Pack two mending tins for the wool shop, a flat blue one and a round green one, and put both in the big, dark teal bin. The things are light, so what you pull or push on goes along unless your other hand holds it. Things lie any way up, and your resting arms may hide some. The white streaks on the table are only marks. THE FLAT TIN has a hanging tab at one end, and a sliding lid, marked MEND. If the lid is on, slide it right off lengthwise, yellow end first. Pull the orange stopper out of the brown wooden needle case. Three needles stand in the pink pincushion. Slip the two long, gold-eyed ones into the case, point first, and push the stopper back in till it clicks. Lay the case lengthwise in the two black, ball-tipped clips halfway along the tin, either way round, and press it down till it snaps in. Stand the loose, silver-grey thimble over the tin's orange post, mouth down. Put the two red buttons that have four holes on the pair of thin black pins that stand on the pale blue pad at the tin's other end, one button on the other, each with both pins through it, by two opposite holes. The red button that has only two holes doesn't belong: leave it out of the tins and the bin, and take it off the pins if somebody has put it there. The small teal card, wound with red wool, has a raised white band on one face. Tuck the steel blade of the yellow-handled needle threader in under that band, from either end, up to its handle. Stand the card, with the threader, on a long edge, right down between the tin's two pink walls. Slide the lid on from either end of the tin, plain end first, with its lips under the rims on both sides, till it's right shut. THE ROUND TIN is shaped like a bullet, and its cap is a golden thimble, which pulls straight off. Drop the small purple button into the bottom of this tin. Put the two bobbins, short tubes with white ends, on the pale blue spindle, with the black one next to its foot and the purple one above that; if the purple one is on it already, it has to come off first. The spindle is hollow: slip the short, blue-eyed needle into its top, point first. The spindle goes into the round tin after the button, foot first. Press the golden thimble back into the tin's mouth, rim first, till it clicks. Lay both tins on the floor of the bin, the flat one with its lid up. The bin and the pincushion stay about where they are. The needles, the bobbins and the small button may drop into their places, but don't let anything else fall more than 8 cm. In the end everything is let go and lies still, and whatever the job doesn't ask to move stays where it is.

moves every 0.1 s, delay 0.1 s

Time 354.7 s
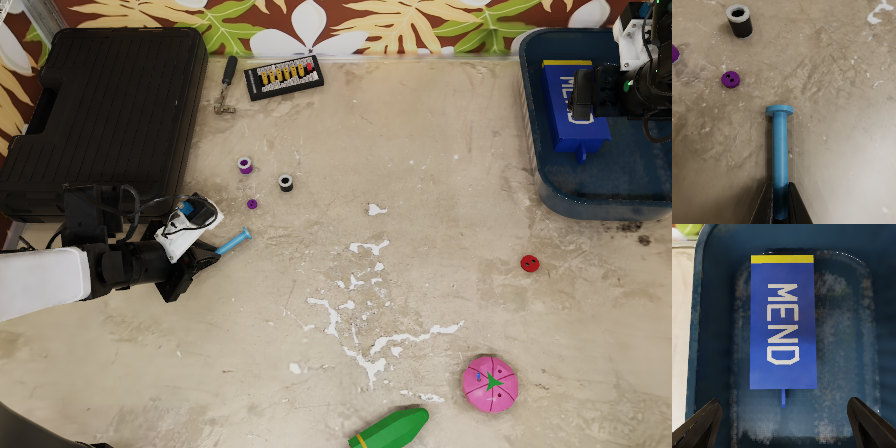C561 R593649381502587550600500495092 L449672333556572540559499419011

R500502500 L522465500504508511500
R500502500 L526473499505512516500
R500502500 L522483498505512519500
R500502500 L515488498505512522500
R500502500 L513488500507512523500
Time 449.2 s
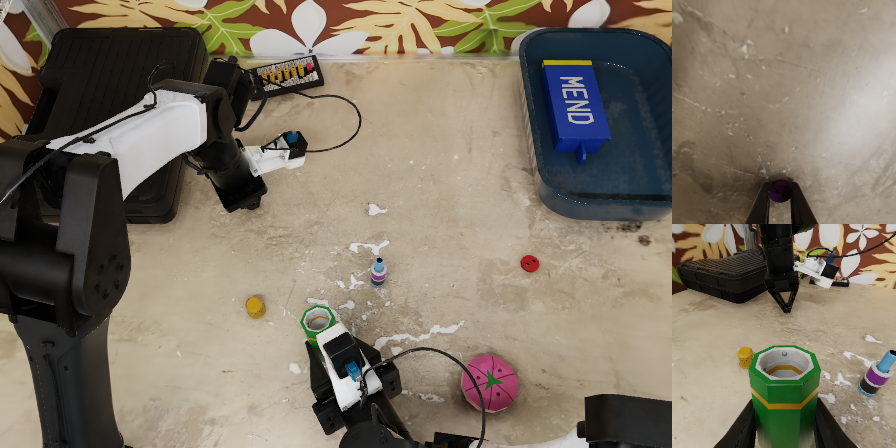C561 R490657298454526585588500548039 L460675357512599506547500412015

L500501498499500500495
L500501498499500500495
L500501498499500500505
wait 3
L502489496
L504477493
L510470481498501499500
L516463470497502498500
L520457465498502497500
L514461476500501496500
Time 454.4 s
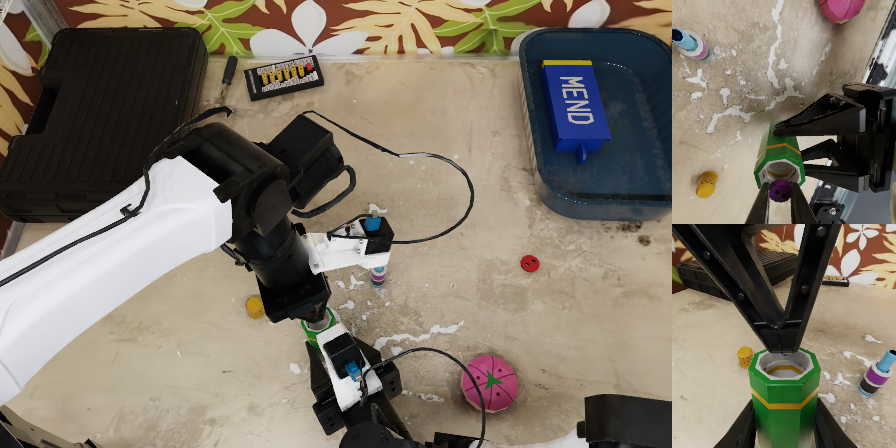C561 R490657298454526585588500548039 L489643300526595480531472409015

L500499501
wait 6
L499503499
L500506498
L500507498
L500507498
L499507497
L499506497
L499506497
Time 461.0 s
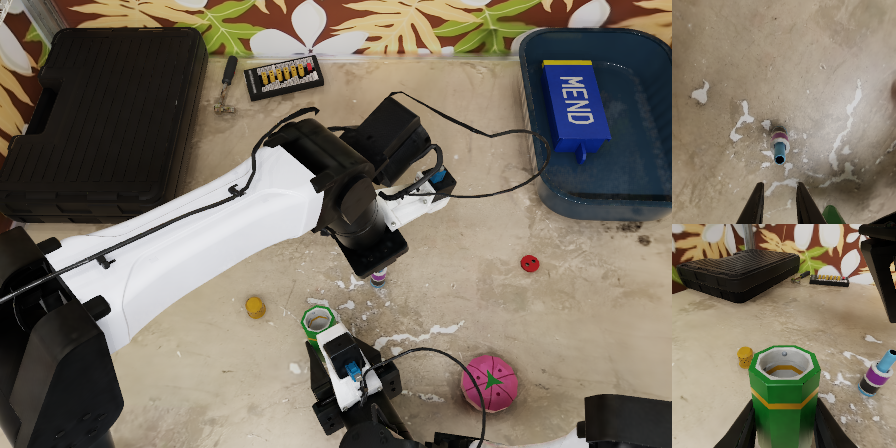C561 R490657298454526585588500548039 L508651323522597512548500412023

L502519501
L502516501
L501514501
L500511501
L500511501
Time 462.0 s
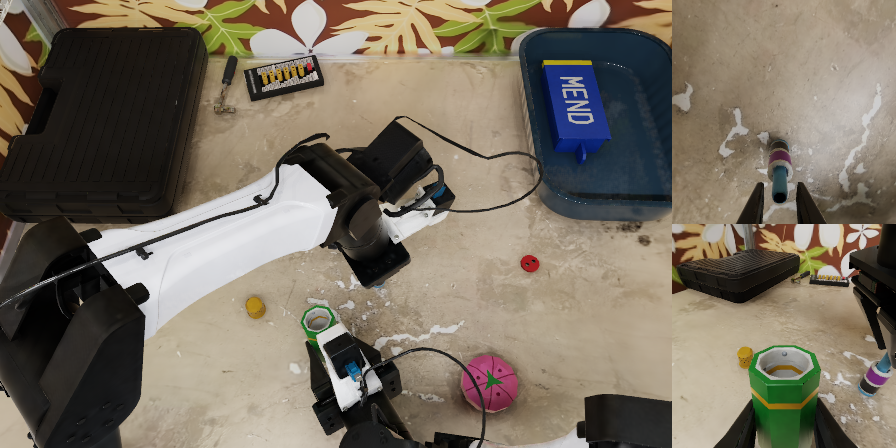C561 R490657298454526585588500548039 L509659323522597513548500412023

L499504499
L499503499
L499503499
L499503499
L499503499499499500483
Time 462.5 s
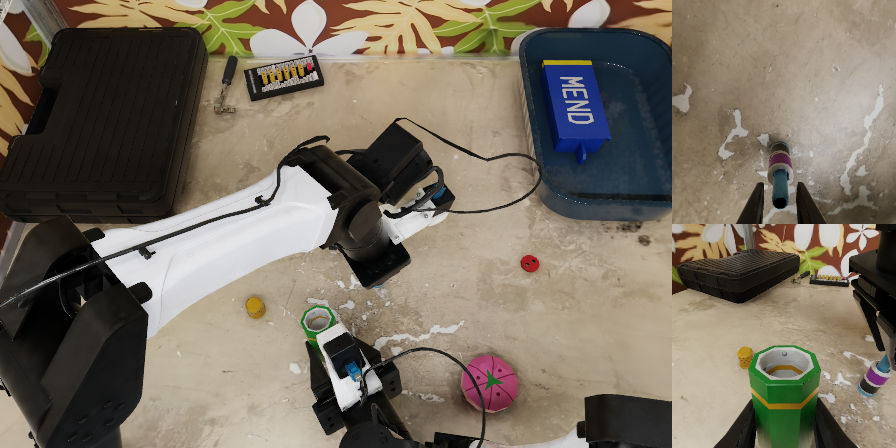C561 R490657298454526585588500548039 L509660323522597513549500413018

L499503499499499500483
L499502499499500500493
L499502499
L499502499
L499502499
L499502500
L498502500
L498502500
L499502500
L499502499
L499502499
L499502499
L499502499
L499502499
L499502499
L499502499
L500502499
L499502499
L499489499
L499475499
L497454498497500499490
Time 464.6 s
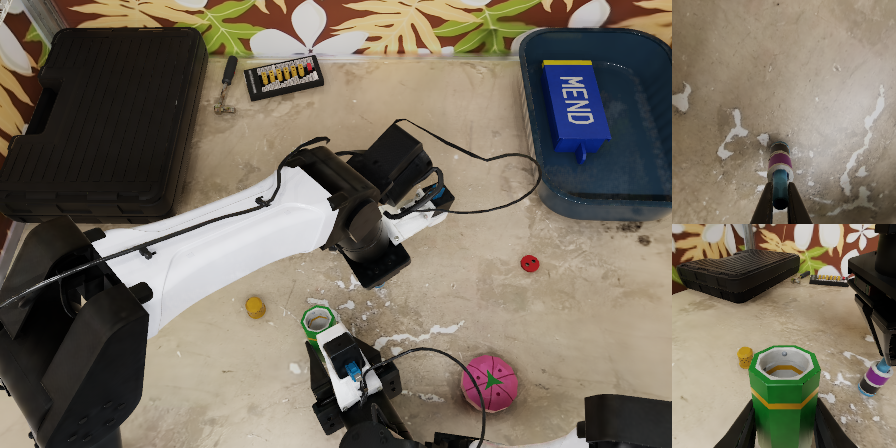C561 R490657298454526585588500548039 L509660323521597512549500413010

L497433499496500496490
L497419498495500493490
L492417493492501493490
L483421481490502494490
L476426472488503494490
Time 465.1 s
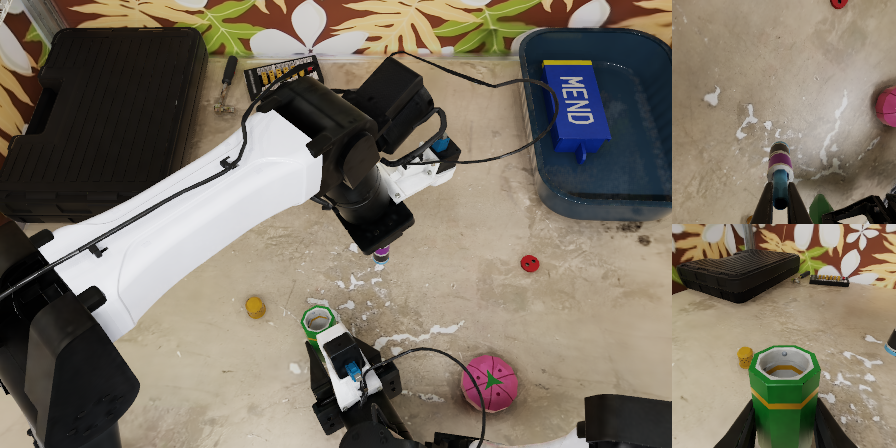C561 R490657298454526585588500548039 L508633325528596507550492414010

L467449463488503496490
L462462458489503496490
L461468457492503495490
L463474459494503493490
L467480464496503491490
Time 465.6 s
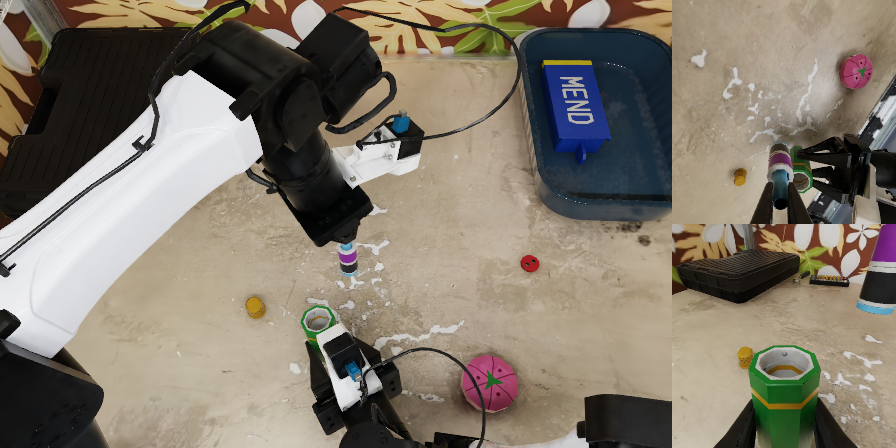C561 R490657298454526585588500548039 L496626314528596494550480416010

L472485468497503491490
L482485477499503492490
L492489484501503492491
L497493488502503493491
L499496490502502493491
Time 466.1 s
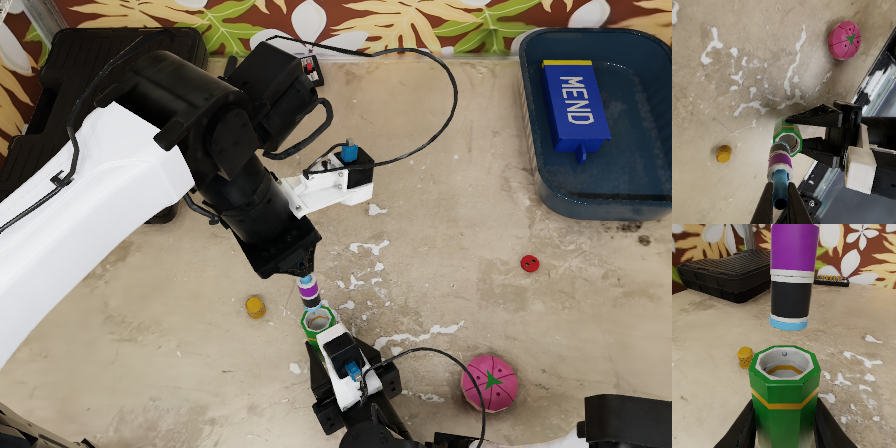C561 R490657298454526585588500548039 L486630305530594486549472417010

L500492494503501493491
L503488496505501492491
L504487497505502493491
L505487496505502493491
L506489496504502494491
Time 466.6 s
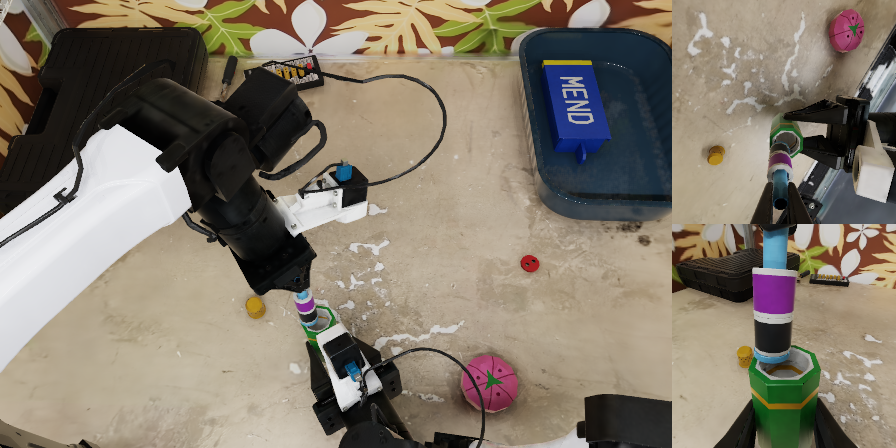C561 R491657298454527585588499548039 L486632304531594486549472417010

L506489496504502494491
R499497500 L505488497504501494491
R499496500 L505488497504501494491
R499495500 L505488497503501495491
R499495500 L505488497503501495491
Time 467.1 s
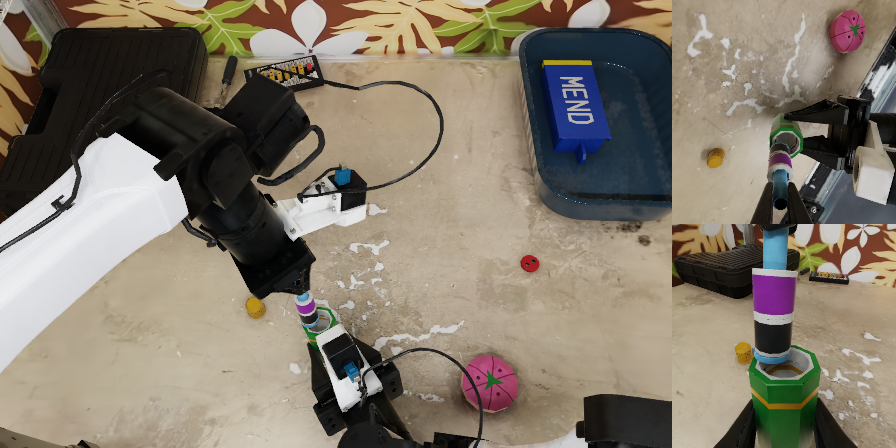C561 R491658298454528585588498548039 L486633304532594487548472417010

R499495500 L506489497503501495491
R499495500 L505489497503501495491
R499495500 L505489497502501495491
R499495500 L506489497502501496491
R499495500 L506489497502501496491
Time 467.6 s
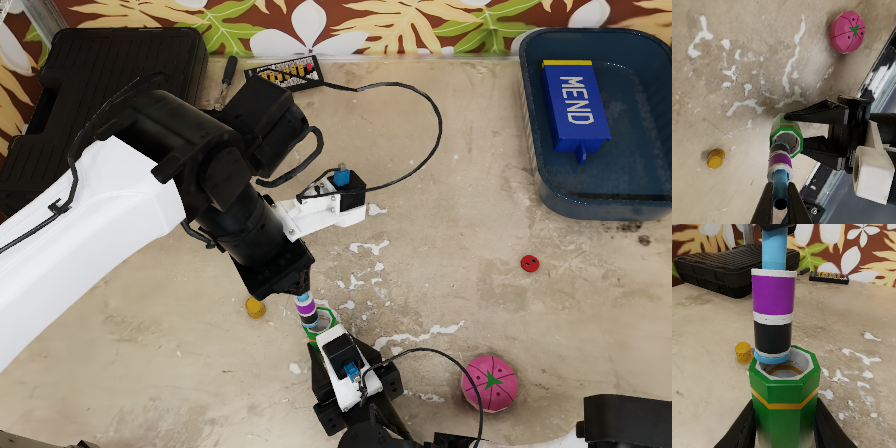C561 R491658298454527585588498548039 L486633304532594488548473417010

R499495500 L505489497502501496491
R499496500 L505490498502501496491
L504493498501501497491
L503495498
L502497499
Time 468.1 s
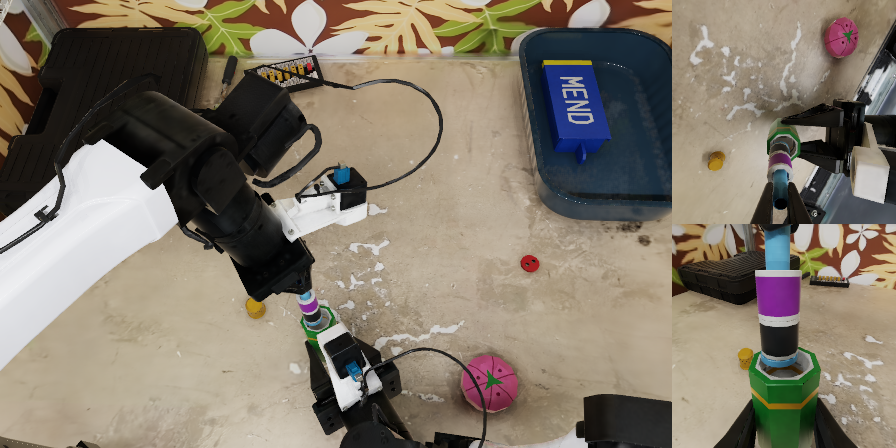C561 R490656298454525585588500548039 L487631304535593490547473416010

L501497499
R501502500 L500497500
R502507500499500496490 L498498502
R503509500499500495490 L497498502
R503509500499500495490 L497499502
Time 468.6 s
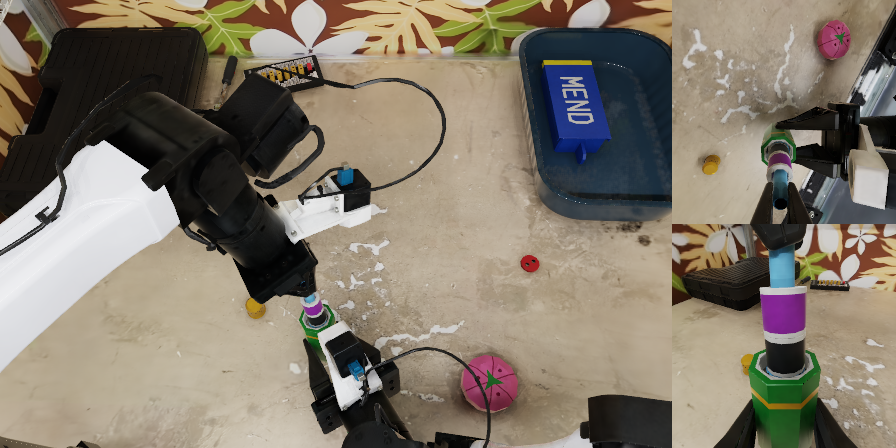C561 R490655298453524585588502548039 L488631303536592488545471416010

R502508500499500495490 L497500502
R502507500499500496490 L498500502
R501504500 L498500502
L498500502
L498501502
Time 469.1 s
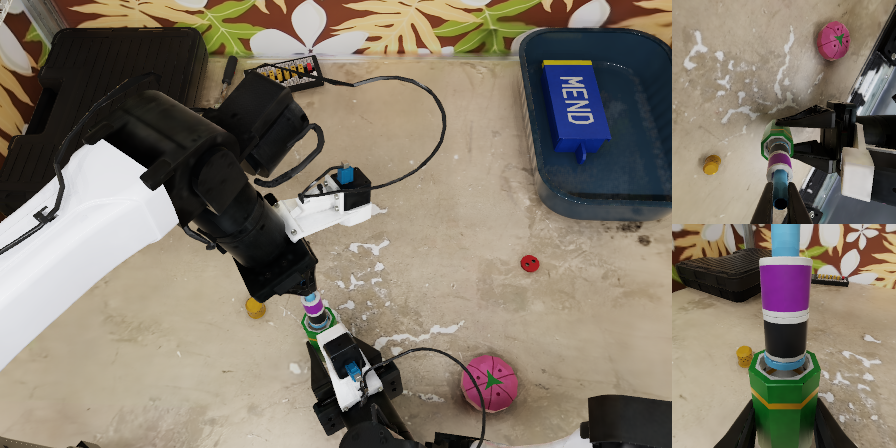C561 R491657298454527585588498548039 L488630303537592489545472415010

L498501501
R499498500
hold
hold
hold
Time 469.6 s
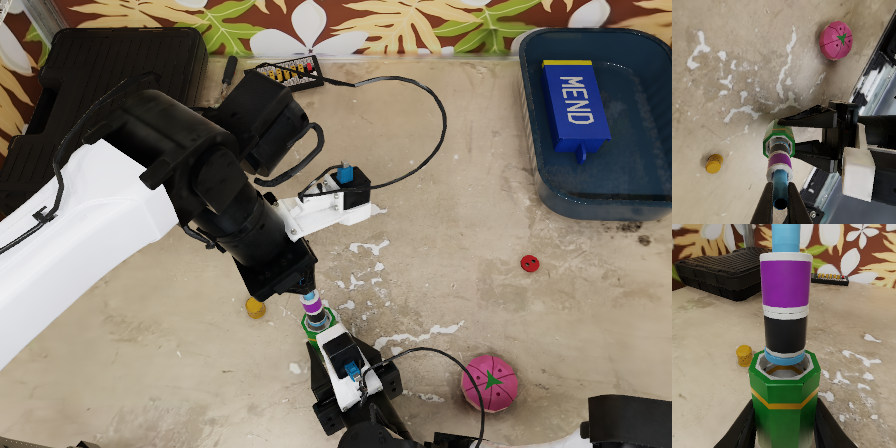C561 R491657298454527585588499548039 L488630303536593489546473415010

hold
L500501500
L500502499
L500502499
L499503498
L499504498
L499504497
L500505497
L499506497
L499506498
L499506498
L500505498
L500505498
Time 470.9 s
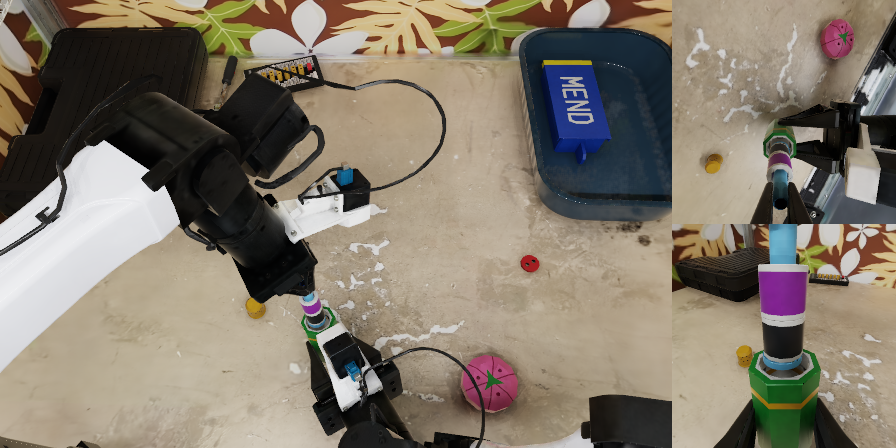C561 R491657298454527585588499548039 L487631303535593489546473416010

L500505498
L500505497
L500506497
L500505497
L500504497
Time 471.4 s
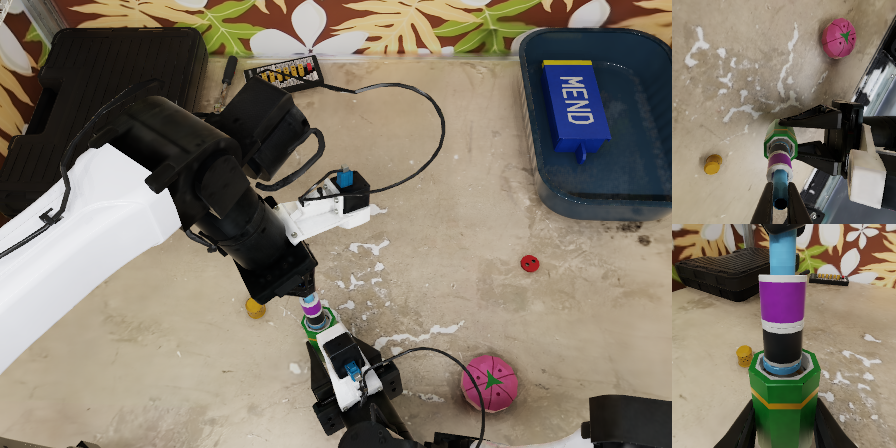C561 R491657298454527585588499548039 L487632303535593489546472416010

L500503498
L500503497
L500502498
L501502498
hold
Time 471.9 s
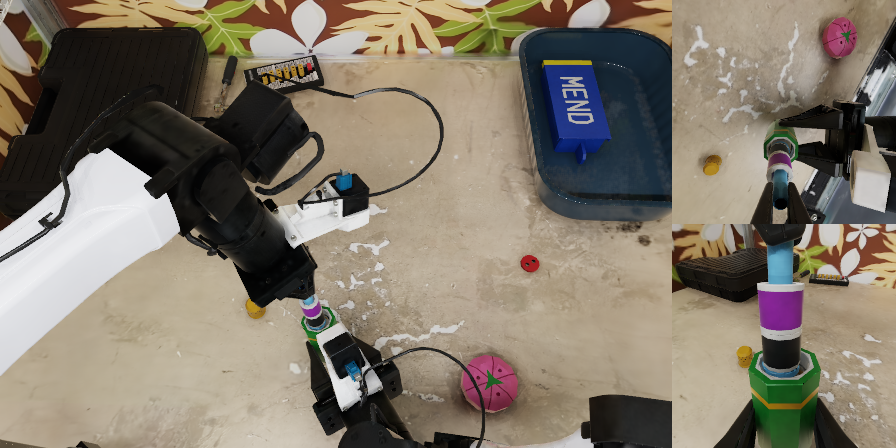C561 R491657298454527585588499548039 L487633303536593489546473416010

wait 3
L500500499
L502500499
L502501499
L501502499
L501503499
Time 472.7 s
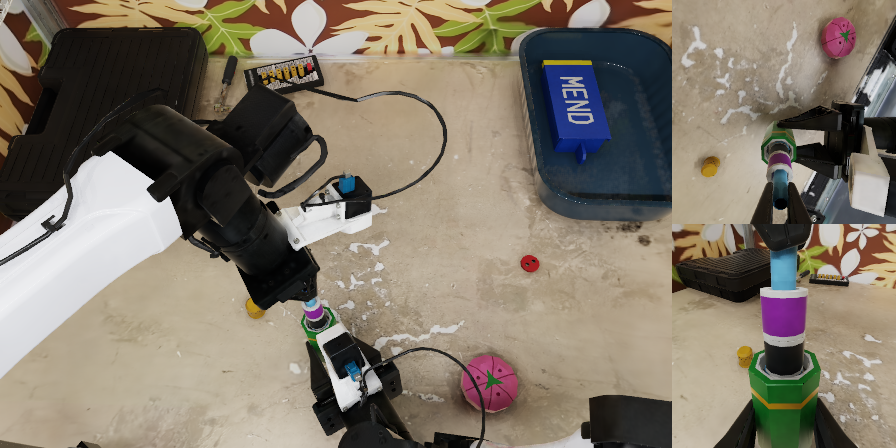C561 R491657298454527585588499548039 L488633302536593489546473415010

L501504499
L501504500
L501505500
L501506499
L501506499
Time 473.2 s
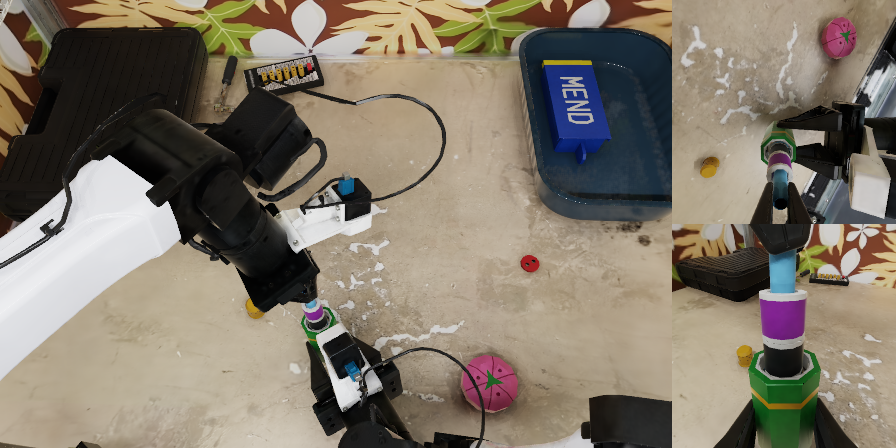C561 R491657298454527585588498548039 L488634302536593490546473416010

L501506499
L502507499
L502508499
R499498501 L502509499
R499498501 L502508499
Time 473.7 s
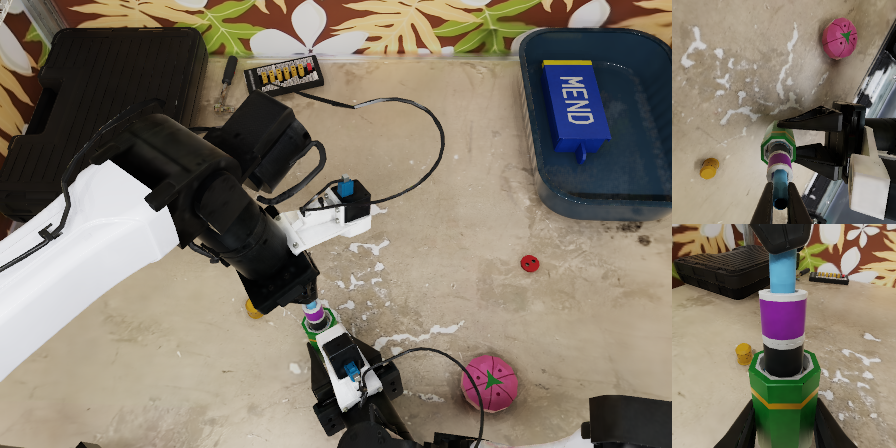C561 R491657298455528585588498548039 L488634302537593491546473415010

R499497501 L502508499
R499497501 L502507499
R499497501 L502508499
R499497501 L502508499
R499497501 L502507499
R498496501 L501506499
R497496500 L500506499
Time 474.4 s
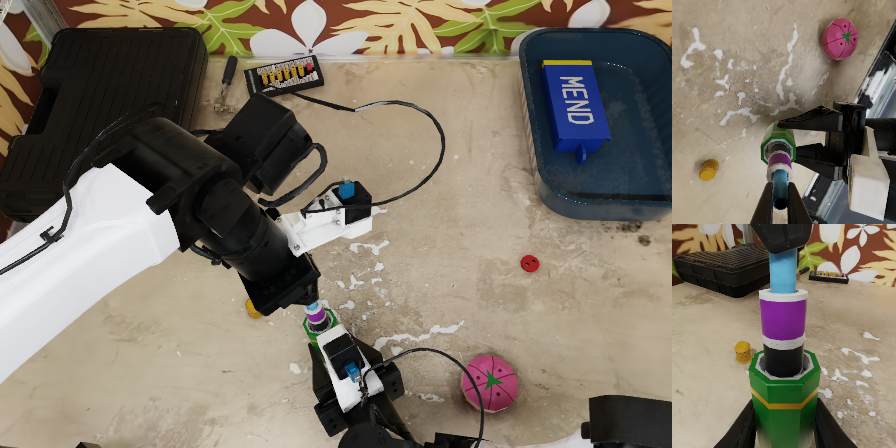C561 R491658298455528585588497548039 L488634302537593491546473415010

R497496500 L500506499
R497496500 L501505499
R498495501 L501505499
R498495501 L500505499
R498495501 L500505499
R497495500 L500505499
R498495500 L500505499
R498495500 L500505499
R498496501 L500505499
R498496501 L500505499
R498496501 L500505499
R498496500 L499497502
R498496500 L497490505
R498496500 L496486506
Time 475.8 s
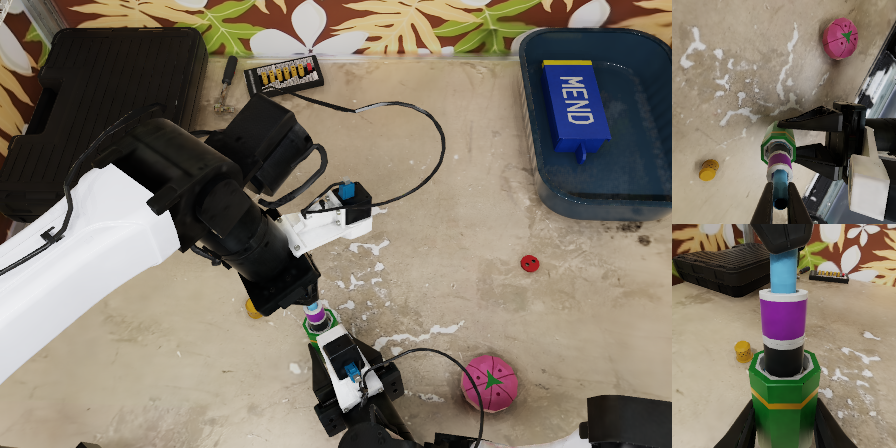C561 R491657298454527585588499548039 L488634302536593491546474415010

L496486506
R501504500 L497490505
R502506499499500496490 L498493504
R503508499499500495490 L499495503
R504508499499500495490 L499496504
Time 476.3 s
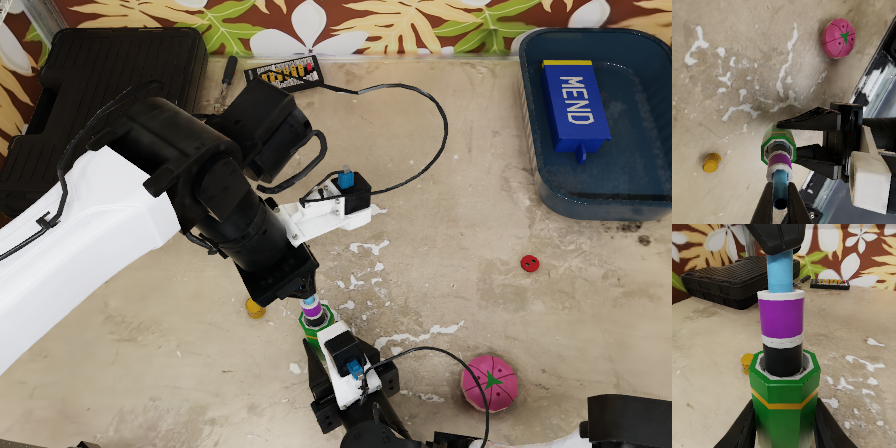C561 R490655298453524585588503548039 L488631302535593489547473416010

R503508499499500495490 L500498503
R504508499499500495490 L501499501
R504508499499500496490 L502500500
R504507499499500496490 L501500500
R504507499499500496490 L501501500
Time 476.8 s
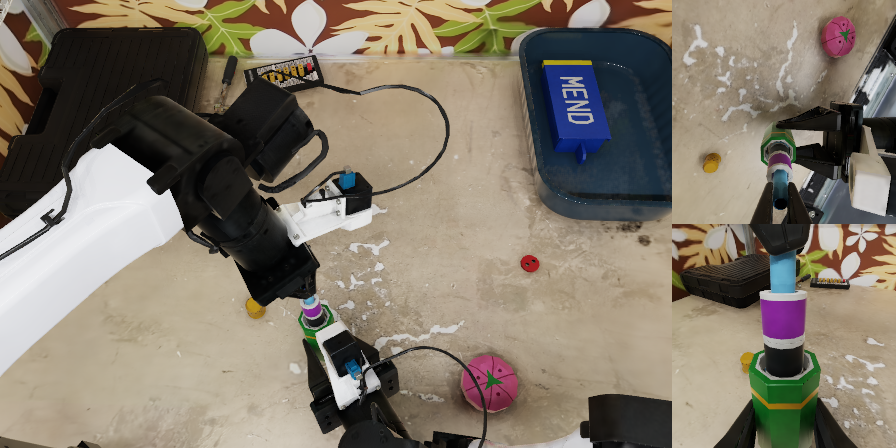C561 R490655298453525585588502548039 L488632303535593489546473416010

R503507499500500496490 L501502500
R503506499 L501502500
R502505500 L501502500
R502504500 L501502500
R502503500
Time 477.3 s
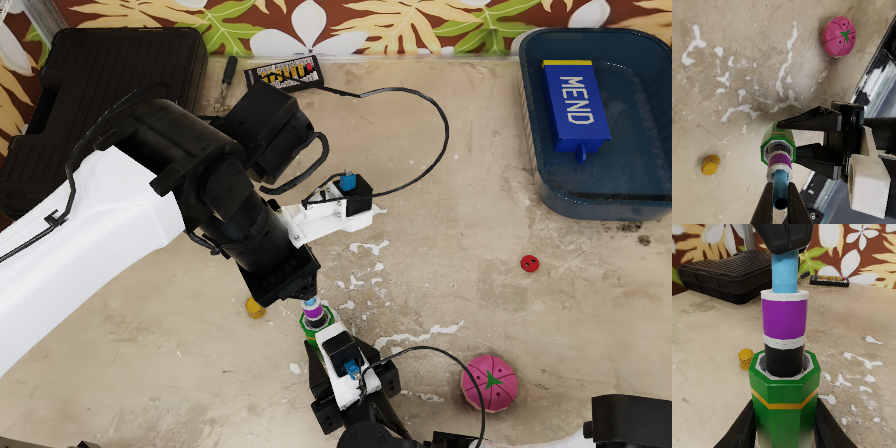C561 R490656298454526585588500548039 L488633303535593488546472416010

R502502500 L501502499
R501502500 L501502499
L501503499
L500503499
L500503498
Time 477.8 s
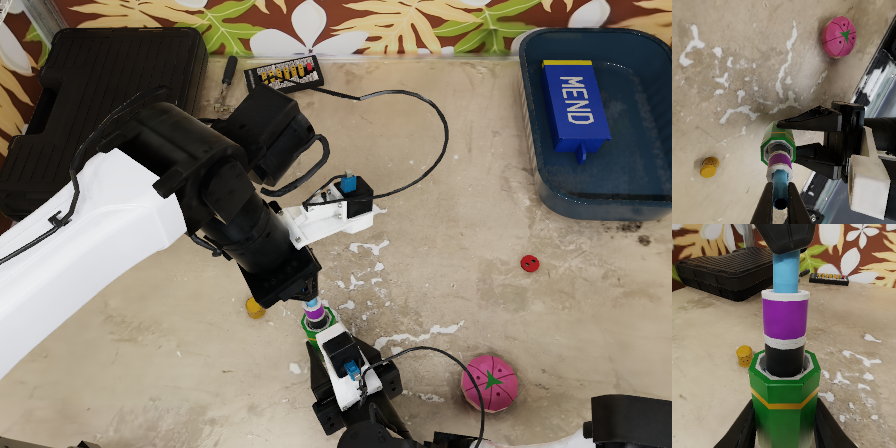C561 R491657298454527585588498548039 L488634302535593488546472416010

L500503498
R499498500 L500503498
R499496500 L500502498
R499496500 L500502498
R498495500500500503490 L500502497
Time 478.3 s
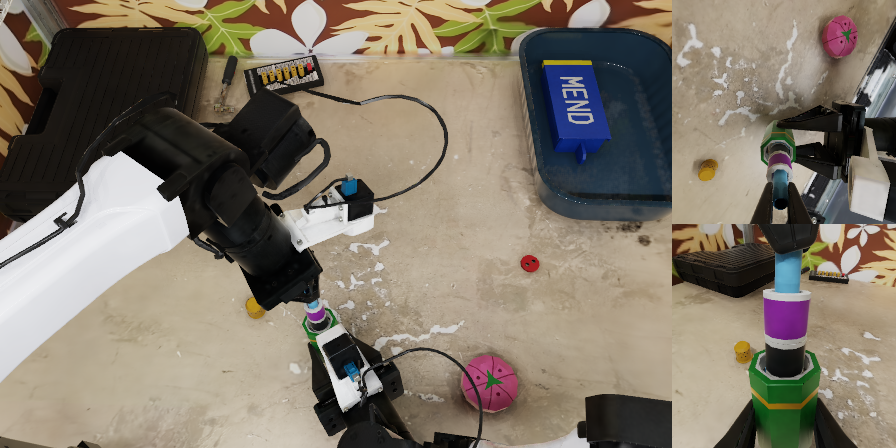C561 R491658298455528585588497548039 L489635302536593488546471416011

R498494500500500503490 L500503497
R498494501500500503490 L500504497
R498494500500500503490 L500504497
R498494500500500503490 L500504497
R497494501500500503490 L499503497
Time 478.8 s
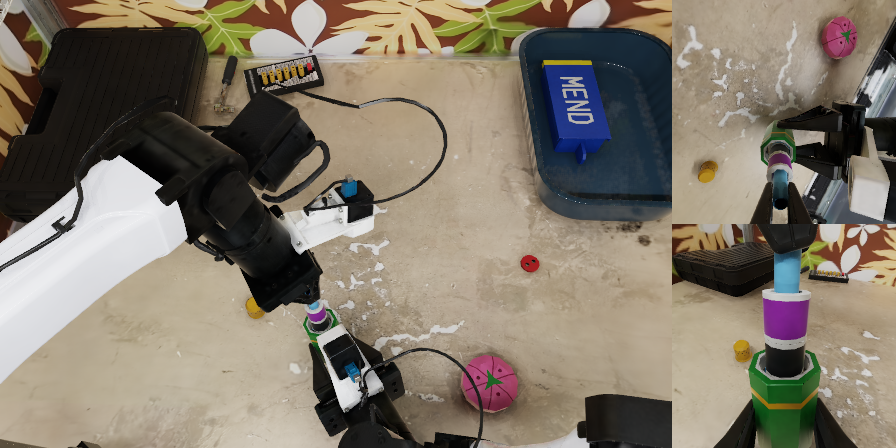C561 R491658298455528585588497548039 L489635302536593489545472415011

R497494501500500503490 L499503497
R497494501500500503490 L499504498
R497494501500500503490 L500503498
R497494500500500503490 L500503498
R497494500 L500503498
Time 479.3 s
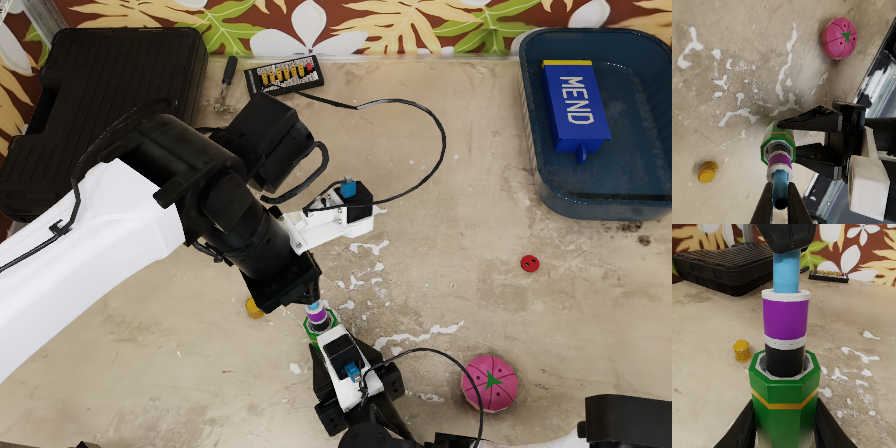C561 R491658298455528585588497548039 L489635302537592489546472416011

R498495501 L500503498
R498495501 L500503498
R497495500 L500503498
R498495500 L500503498
R498495500 L500503498
R498495500 L497496501
R498495500 L495489503
R498495500 L495485504
L495485505
R501505500500500497490 L497491504
R503510500499500495490 L497496503
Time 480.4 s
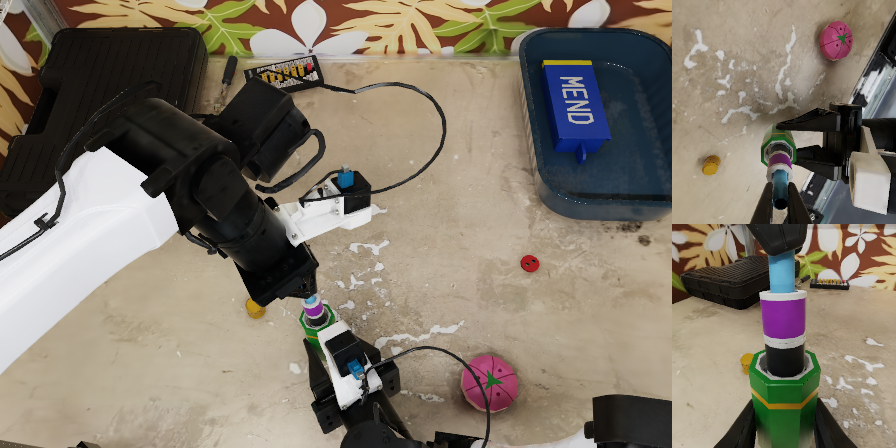C561 R490654298453524585588503548039 L488631303536593489546472416011

R504512499499500494490 L498499502
R504512499499500494490 L498500503
R504512499499500494490 L500501501
R504512499499500494490 L500503500
R504511499499500494490 L500503500
R504511499499500495490 L500504500
R503509499500500496490 L500503500
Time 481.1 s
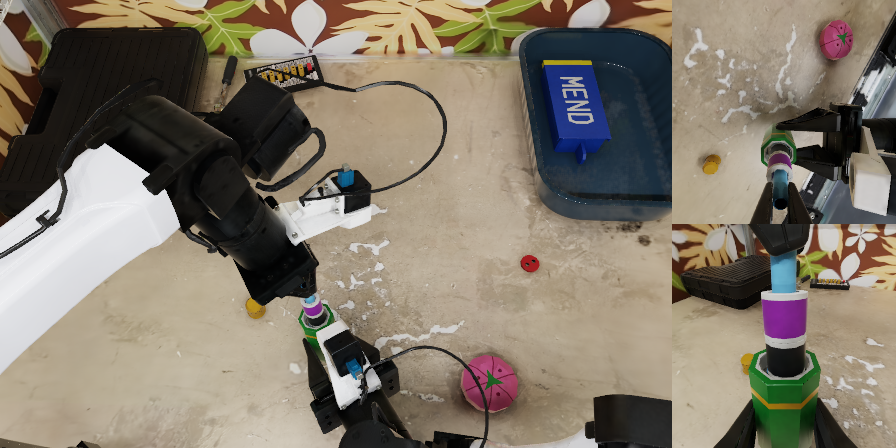C561 R490655298453525585588501548039 L488632303536593489546472416011

R503508499500500497490 L500503500
R503507500 L500503500
R502506500 L500504499
R502505500 L500504499
R502504500 L500504499
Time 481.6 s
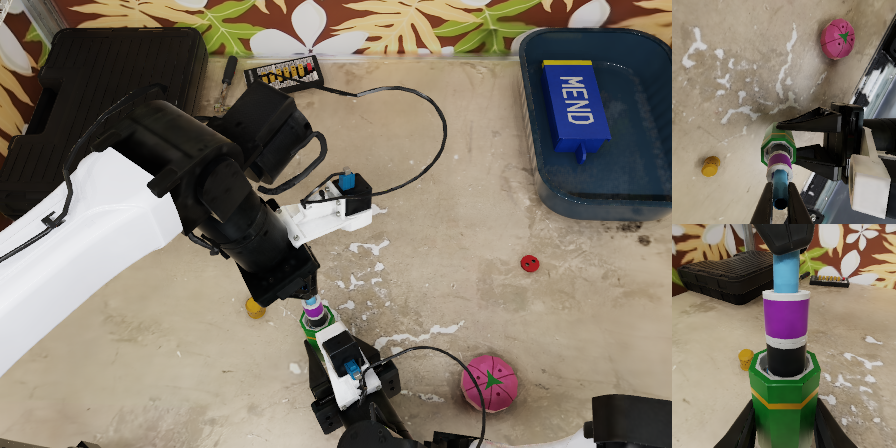C561 R490656298454526585588500548039 L488633303536593489546472416011

R502502500 L500503499
L500503498
L500502498
R500498500 L499502498
R499497500 L499502498
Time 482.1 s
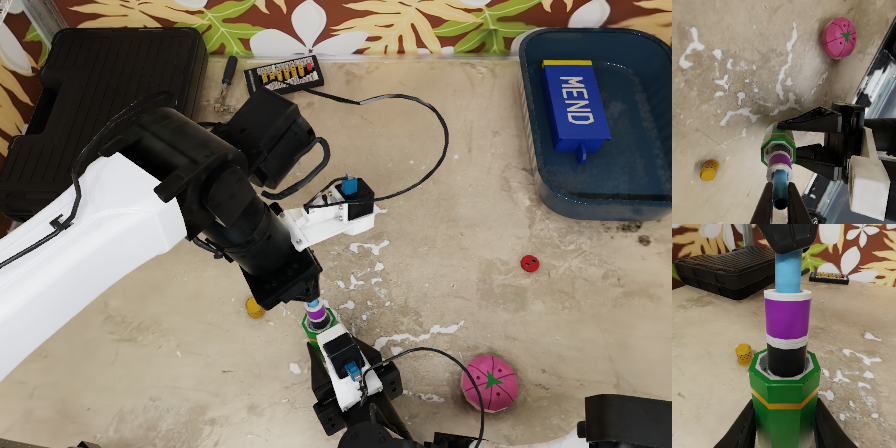C561 R491658298454527585588499548039 L489634303536593489545472415010

R499496500 L499502498
R498495500 L499502498
R498495500 L499502497
R498494500 L498503497
R498494501 L498504497
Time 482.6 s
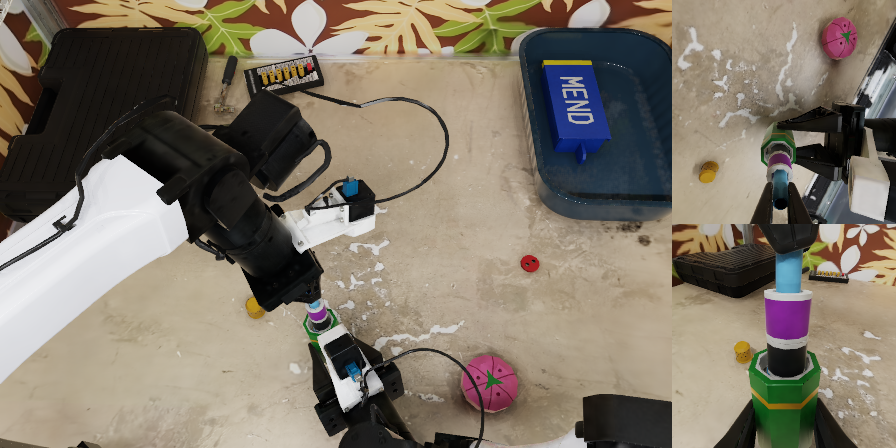C561 R491658298455528585588498548039 L489635302536593489545472415010

R498494501 L498504497
R498494501 L498504497
R497494501 L498504497
R498494501 L499503497
R498494501 L499503498
R498494500 L498503498
R498494500 L498503498
R498494500 L499503497
R498494501 L499503497
R498495500 L498504497
R498495500 L498503498
R498495500 L499504498
R498495501 L499504497
R498495500 L496496500
R498495500 L494489502
R498495501 L493486503
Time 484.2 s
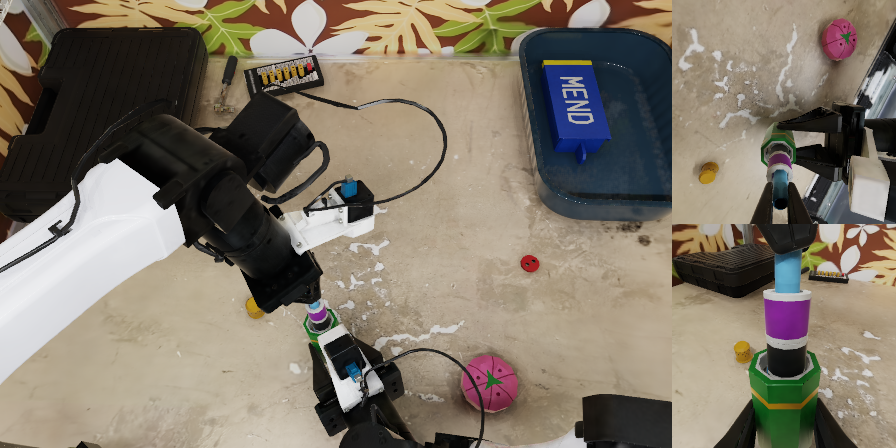C561 R491656298454525585588500547039 L489633302537592490546473415011

L494486504
R501506499499499496490 L495492503
R502510499498499495490 L496496502
R503512499498499494490 L497499501
R503512499498499494490 L497499502
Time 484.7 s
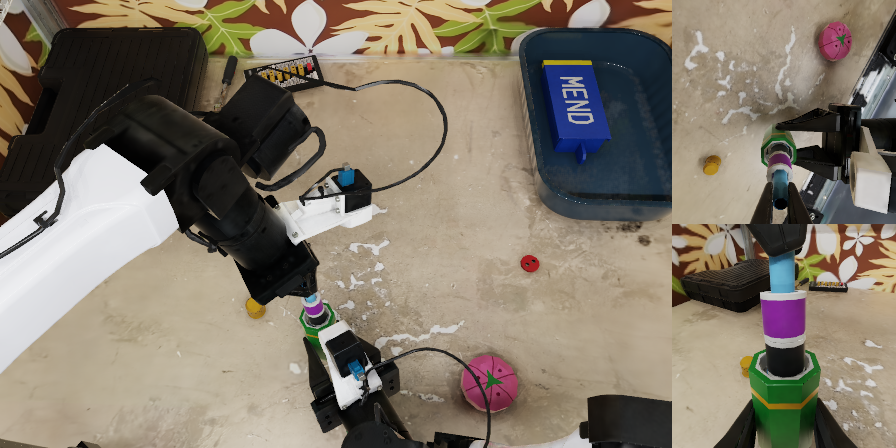C561 R490654298454523586588503547039 L488631303536593489546472415010

R503512499498499494490 L499501501
R503511499498499495490 L500502500
R502511499498499496490 L500503500
R503510499499499496490 L499503500
R503509499499500496490 L499504500
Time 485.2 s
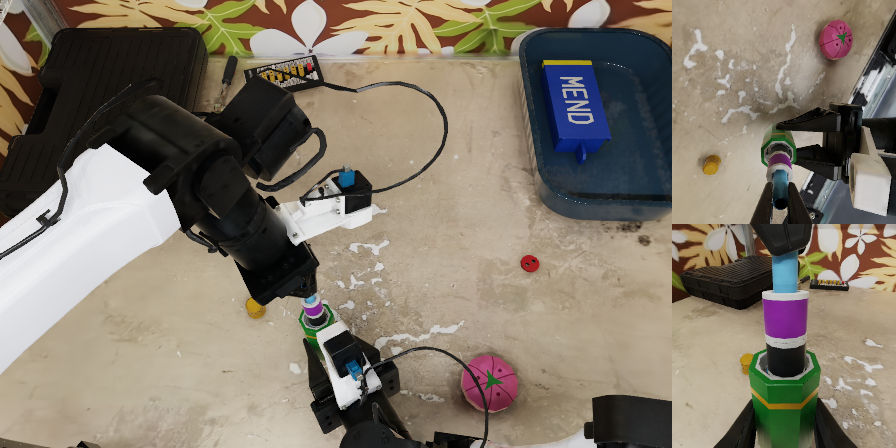C561 R490655298453525585588501548039 L488631303536593489546472416011

R503508500499500497490 L499503500
R503507500 L500504500
R503505500 L500503500
R503504501 L500503500
R503503501 L500503500
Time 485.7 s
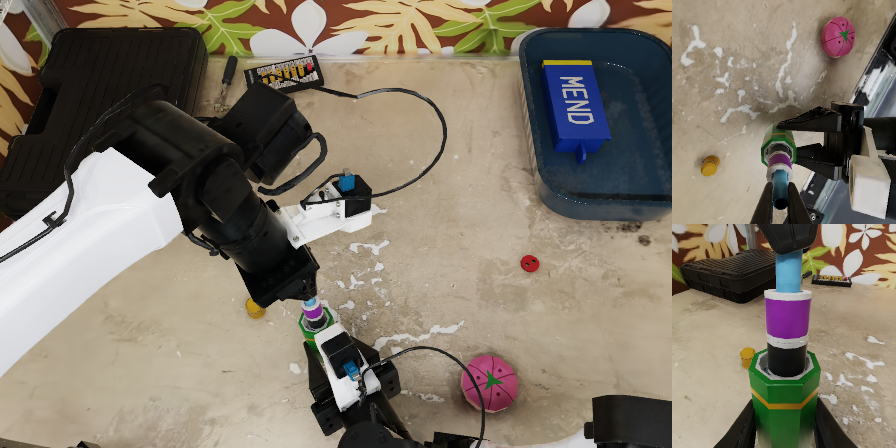C561 R490656298453527584587499549039 L488633302535593488546472416010

R502502501 L500503499
L500503499
L500503499
L500503498
R500498500 L500503498
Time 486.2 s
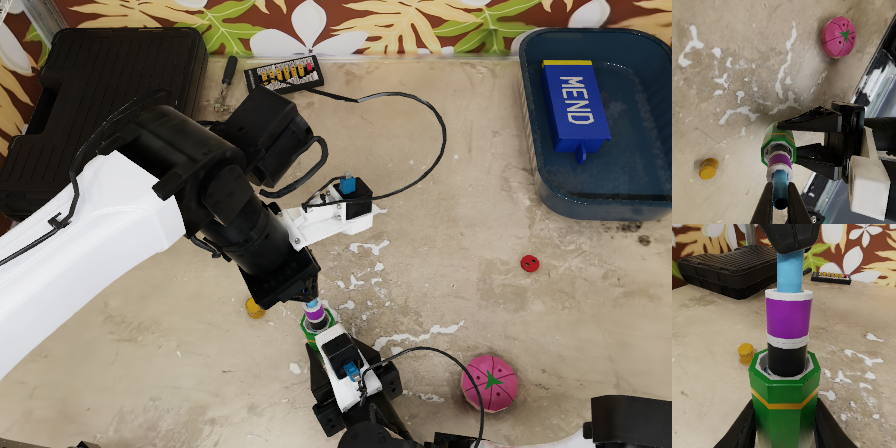C561 R491658298454528584587498549039 L488634302536593488546472416010

R499497500 L499503498
R499496501 L499502498
R499495501 L499502498
R499494501501501503490 L499503498
R498494501501501503490 L499504497
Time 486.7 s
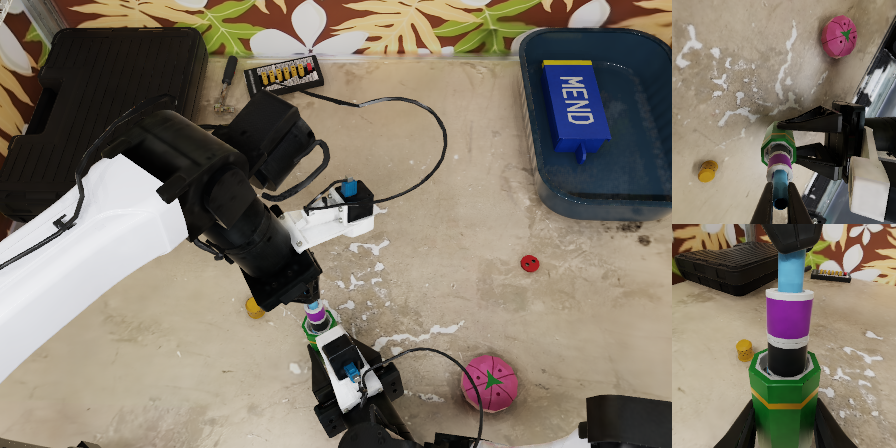C561 R491658297454529584587497549039 L489635302536592488545472415010

R498493501501501503490 L499503497
R498493502501501503490 L499502497
R498492502501501503490 L499502498
R498493501501501503490 L499502498
R498493501501500503490 L499502498
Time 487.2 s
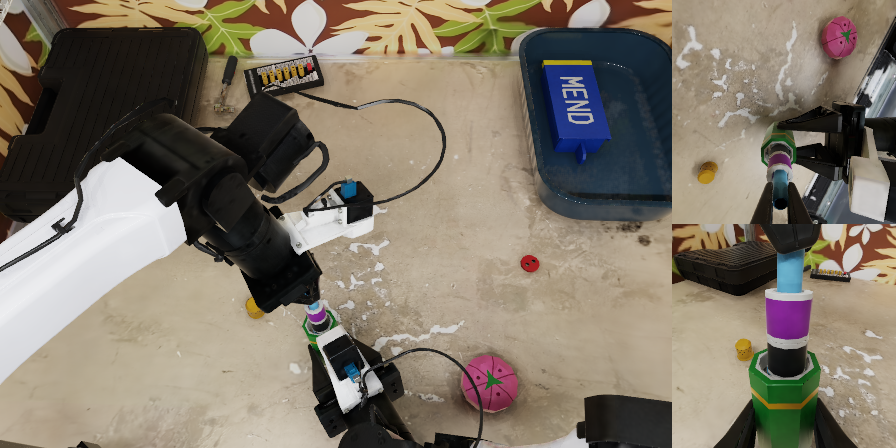C561 R491659298454529584587497548039 L489635302537592489545472415010

R498493501 L498502498
R498494501 L498503498
R498495500 L499504498
R498495500 L499504498
R498496500 L499504498
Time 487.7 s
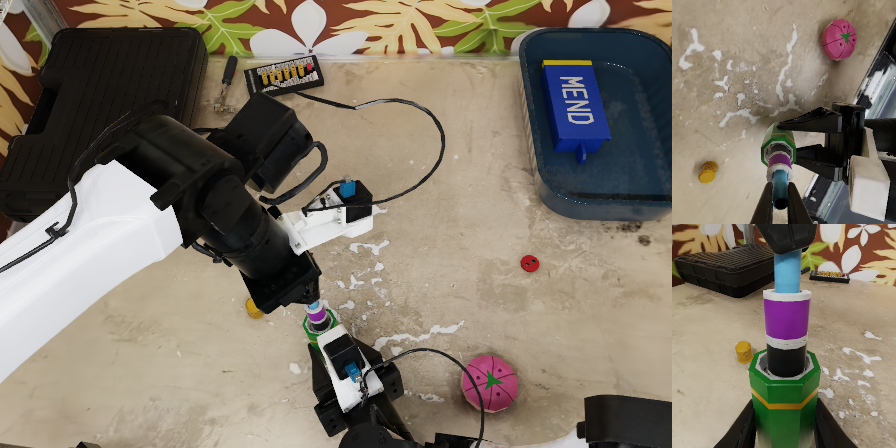C561 R491658298454528584588498548039 L489635302537592490546473415010

R498496500 L499504498
R498496500 L499505498
R498496500 L499505498
R498497500 L499505498
R498497500 L499505498
R498497500 L499506498
R498497499 L499506498
R498497499 L499506498
R499498500 L499506498
R499498500 L499506498
R499498500 L499506498
R499498500 L499506498
R499498500 L499506498
R499498499 L499506498
R499498499 L499506498
R499498500 L499506498
L499506498
L499506498
R499498500 L497499500
L495492503
L495488504
L495488504
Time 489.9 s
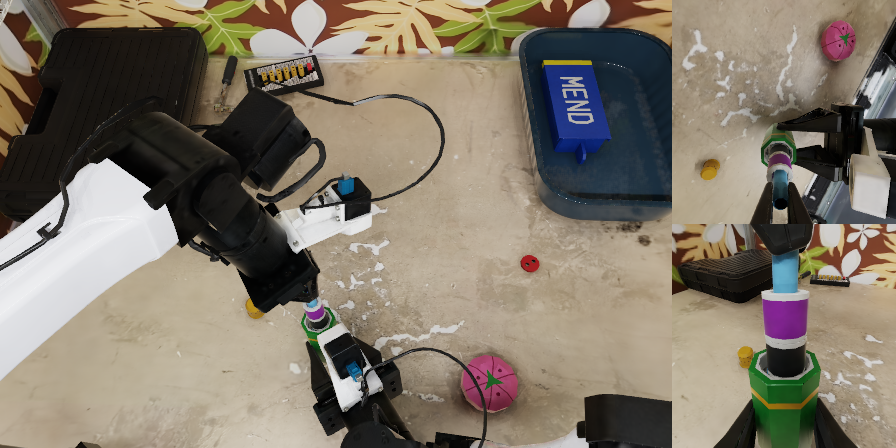C561 R490655298453524585588502548039 L488631302537593490546473416010

R502507499499500496490 L496493503
R502511499498500494490 L496497503
R503513499498500494490 L497499503
R503513499498500494490 L498500503
R503512499499500494490 L499501502
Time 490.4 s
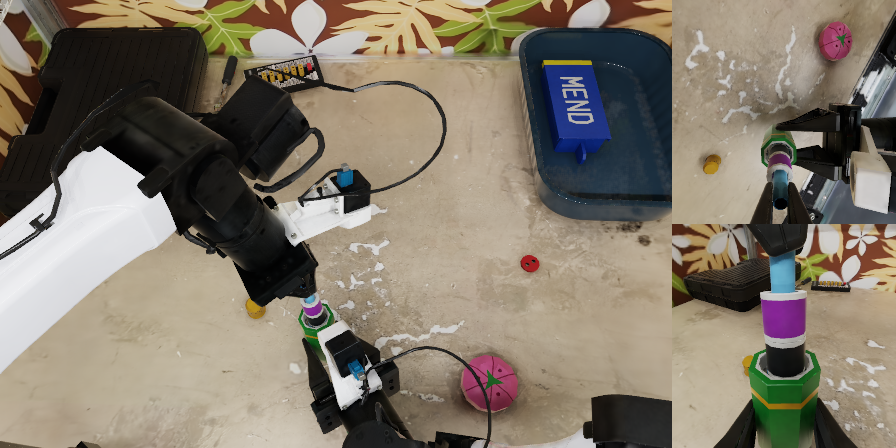C561 R490654298452523585588503548039 L488631303536593490546473416010

R503512499499500494490 L500502501
R504511499499500495490 L500503501
R504511499499500495490 L499504500
R504510500499501496490 L499504500
R504508500499501497490 L500503500
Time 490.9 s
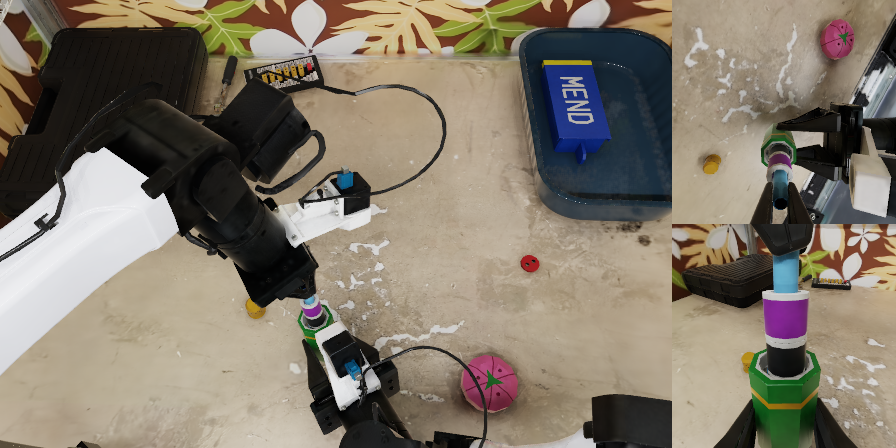C561 R490655298453525584587501549039 L488632302536593490546473416010

R504506500 L500503500
R503505500 L500503500
R503504500 L500503499
R502503500 L499503499
R502501500 L499503499
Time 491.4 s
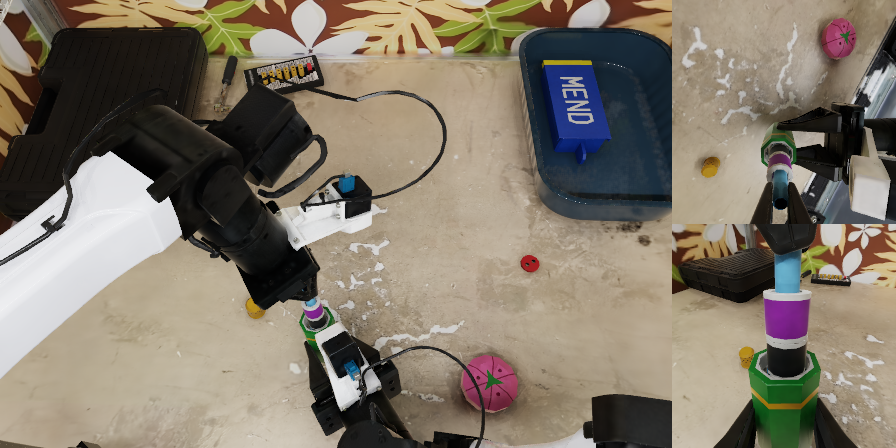C561 R490657298454527584588499548039 L488633302536593490546473416010

L499502499
L499502498
L499503498
L499503498
R500497501 L498503498
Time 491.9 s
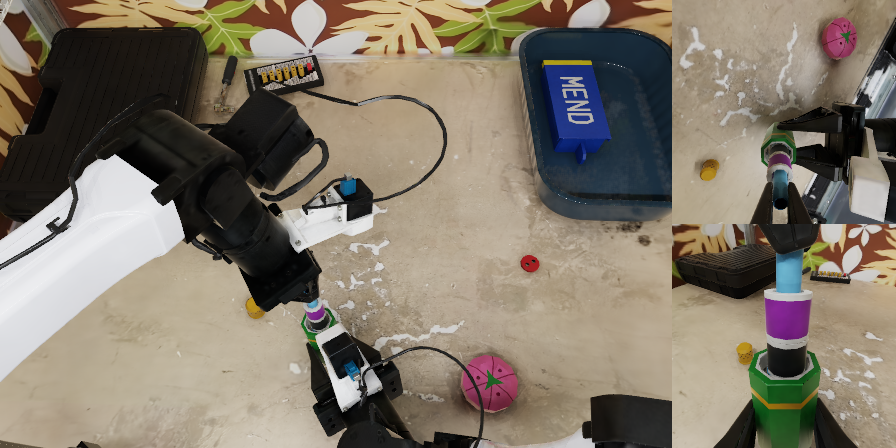C561 R491658298454528584588498548039 L489634302536593489546473415010

R499496501 L498503498
R499495501 L498503498
R499494501 L498503497
R498494501 L498504497
R498494501 L498503497
